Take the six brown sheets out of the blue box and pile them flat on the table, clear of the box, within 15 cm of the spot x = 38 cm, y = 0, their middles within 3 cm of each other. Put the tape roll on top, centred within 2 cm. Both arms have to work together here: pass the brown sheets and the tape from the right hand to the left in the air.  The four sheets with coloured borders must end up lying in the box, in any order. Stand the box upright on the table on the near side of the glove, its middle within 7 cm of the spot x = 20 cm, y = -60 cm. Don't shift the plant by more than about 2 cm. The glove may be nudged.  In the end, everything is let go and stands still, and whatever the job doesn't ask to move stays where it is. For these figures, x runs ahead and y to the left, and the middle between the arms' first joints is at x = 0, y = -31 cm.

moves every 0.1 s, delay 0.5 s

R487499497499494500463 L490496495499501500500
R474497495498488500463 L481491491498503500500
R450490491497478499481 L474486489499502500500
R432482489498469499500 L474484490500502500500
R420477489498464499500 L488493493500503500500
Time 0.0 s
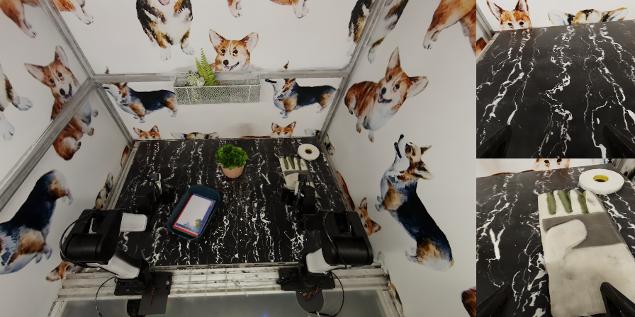C551 R565708373501551586600506495093 L407707375493546589600508504093

R417475491499462498500 L497499496499503500500
R416477490496463497500 L503500498499503500500
R417481488494465495500 L502500499
R419486487488470492500 L501498499
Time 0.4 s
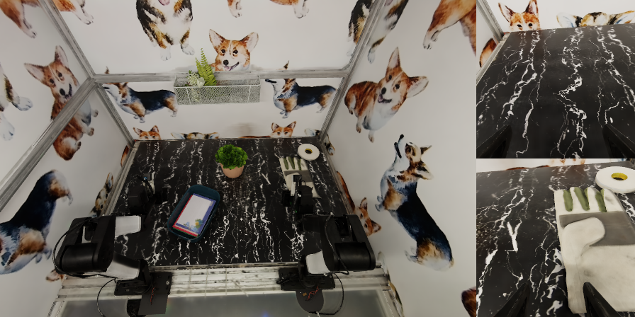C551 R557707371490553584600506508056 L400703373491546589599508506093

R420494486484474487500 L501497500
R420503483478479481500 L501496500
R423509481475482476500 L501496500
R426512485476481472500 L500496500
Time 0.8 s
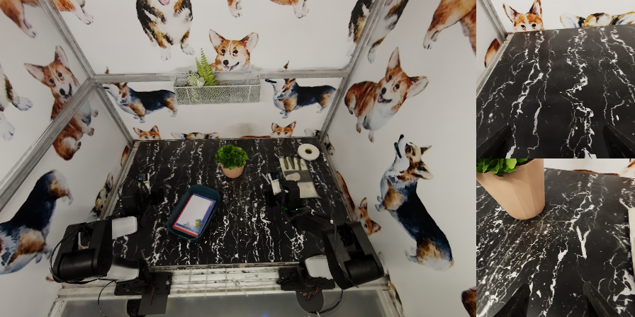C551 R530699368460554574589505545056 L397703372492546588600508505093

R429514489478479470500 L500497500
R440515497483476472500
R450515502487473475500
R469513504491478481500
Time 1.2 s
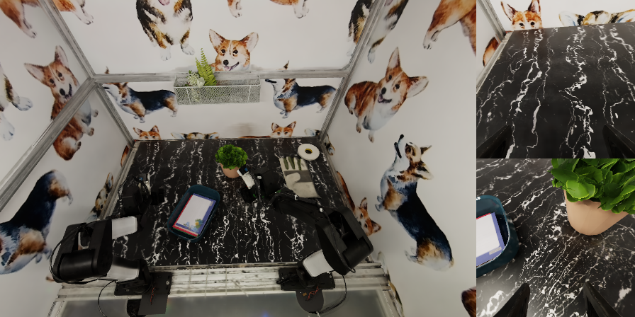C551 R499693366446566551572505570056 L397703372492547588600508504093

R480511505494482487500
R495510495495488491500
R500508491496492494500
R503507489496494495500
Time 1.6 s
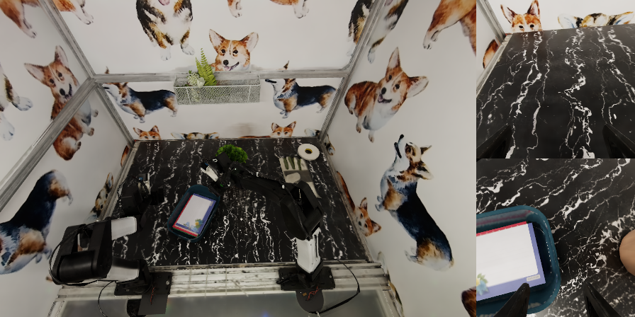C551 R469692369453584528554503584056 L398702372493546588600508504093

R500505491497496497500
R498504493498497499500
R497504494498497499500
R497504496498497499500
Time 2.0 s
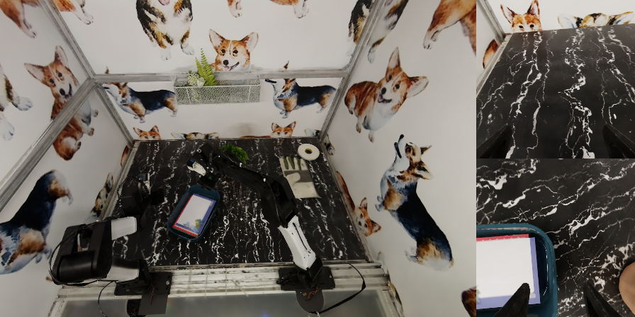C551 R461694373460589519542500591056 L398702372493546588600508504093

R498503497
R499502499
hold
hold
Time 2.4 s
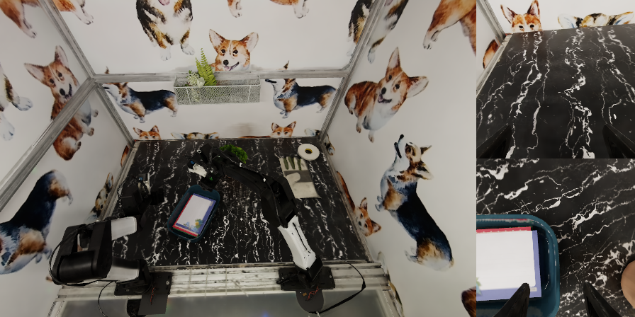C551 R462694372462591517540500592056 L398702372493546588600508504093

hold
hold
hold
hold
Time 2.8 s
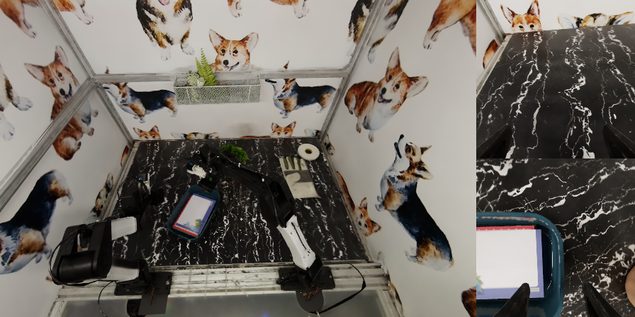C551 R462695371462591514538501593056 L398702372493546588600508504093

hold
R501508504501501501500
R502516507
R503526507
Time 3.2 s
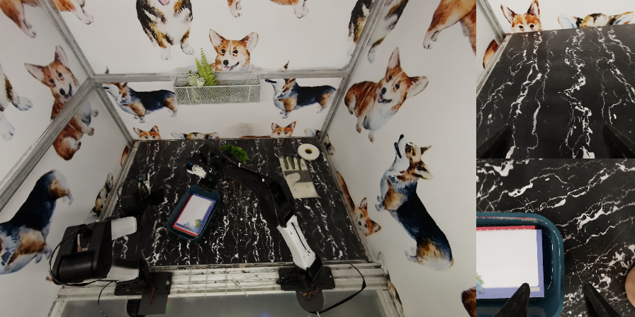C551 R461695371462591514538501593056 L398702372493546588600508504093

R503532507
R502531505
R502527504501500501500
R501517505
R500509506
R501504506
R502504505
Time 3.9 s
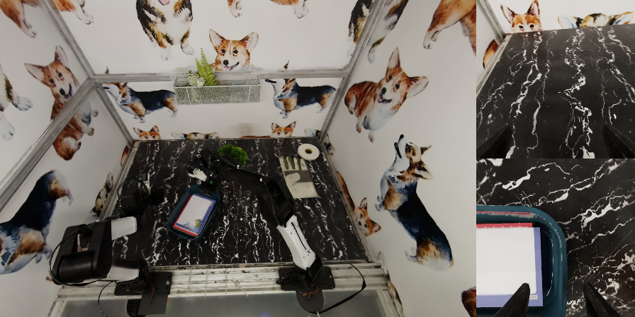C551 R462702370463592513537502593056 L398702372493546588600508504093

R503505503
R504505503
R504504503
R503501503
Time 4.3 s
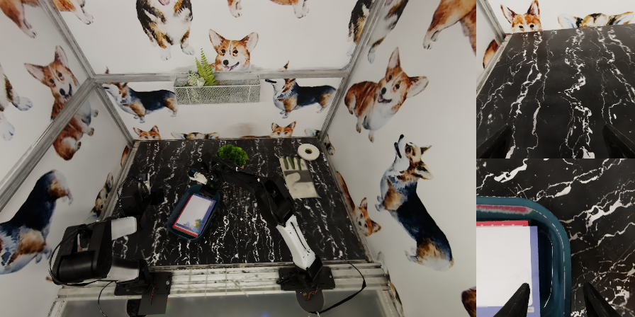C551 R462707370462592513537502593056 L398702372493546588600508504093

R501499503
hold
hold
hold
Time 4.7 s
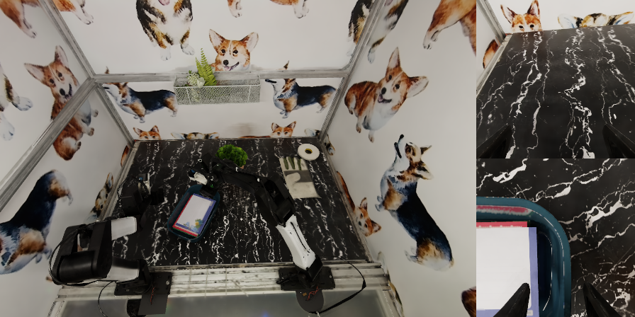C551 R462708371462591514537501593056 L398702372493546588600508504093

hold
R501500499500500500460
R501500499500500500460
R500499499500500500463
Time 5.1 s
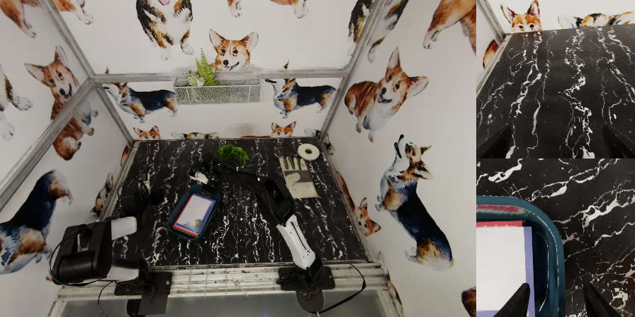C551 R462708372462591514537501593056 L398702372493546588600508504093

R499497500500500500483
R500496500
R501497500
R501487501
R502476501501501499500
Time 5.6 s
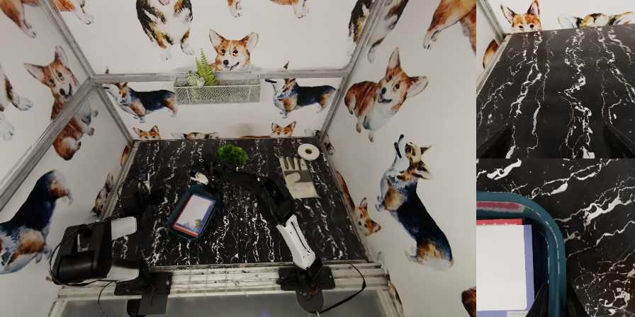C551 R462709371462591514537501593011 L398702372493546588600508504093

R519468497501507500498
R535463492502513502498
R561469483502520503498
R573471482504525505498
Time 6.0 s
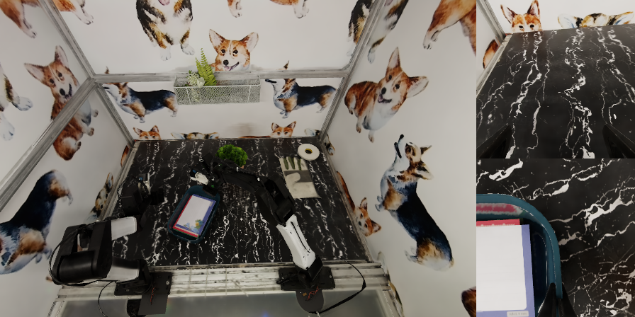C551 R462709371461591513537502593002 L398702372493546588600508504093

R577476483505528506498
R575482485506529506498
R574486485505529505498
R575488484505529505498
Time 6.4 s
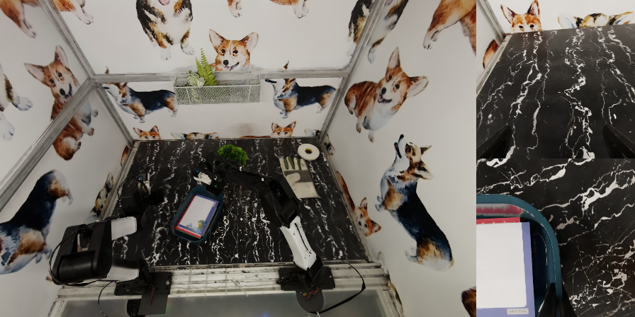C551 R470706368466593514542502591002 L398702372493546588600508504093

R576488484505528504498
R577489483505527504498
R576490482504523504498
R576493479502520503498
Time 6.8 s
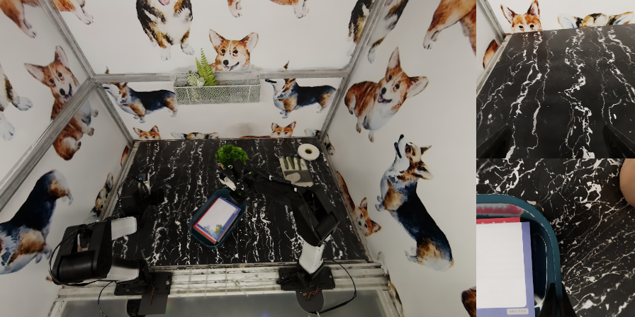C551 R499703358472594522563501577002 L398702372493546588600508504093

R575496475501514502498
R572498471500509502498
R571499469500505503498
R570499469501503503498
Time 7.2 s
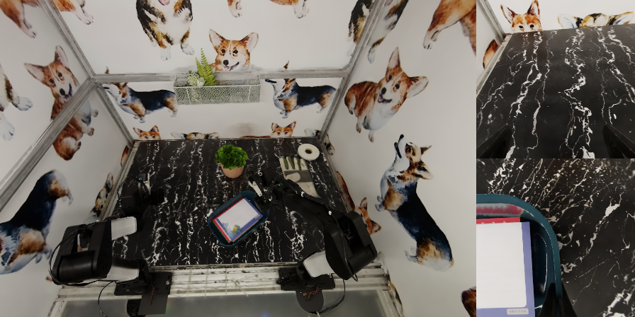C551 R526701351479592532583500556002 L398702372493546588600508504093

R564500473501501503498
R558502476502500502498
R535513485502498503498
R519523493502497503498
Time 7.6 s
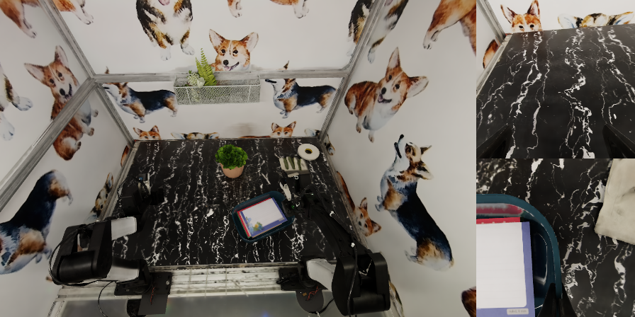C551 R552700346487591538593498536002 L398702372493546588600508504093

R500526499502495504498
R494524500502496505498
R495511503504498503498
R498506503503498501498
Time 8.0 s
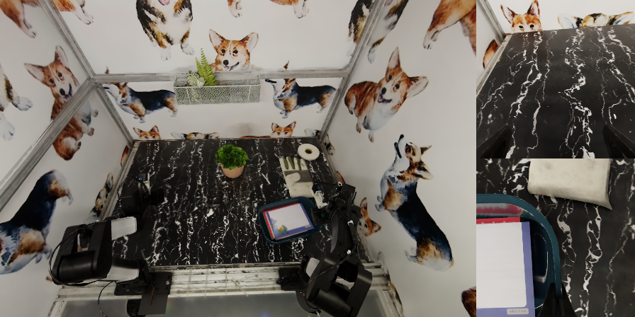C551 R583701336495592540598497519002 L398702372493546588600508504093

R500503502
R501503501
R501503501
R501503501
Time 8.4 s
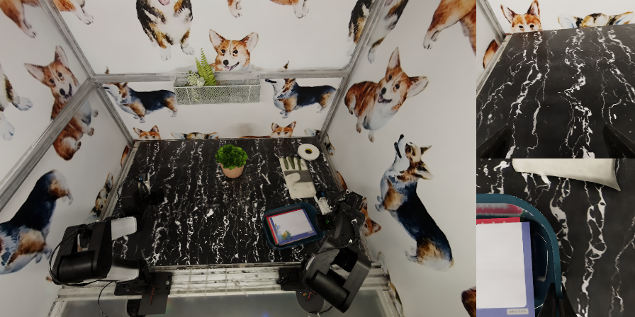C551 R584708334490592539598502521002 L398702372493546588600508504093

R501503501
R501503501
R500503500500500499540
R499503499500500499540
R499491496498502501540
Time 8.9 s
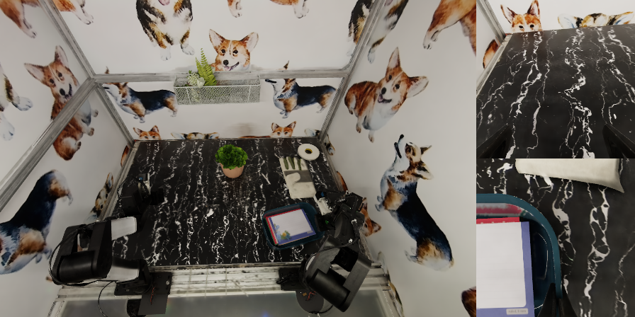C551 R584709335488591539598503522002 L398702372493546588600508504093

R499479494496505502534
R495464493493520501526
R491453492491534500510
R478464489488550502500
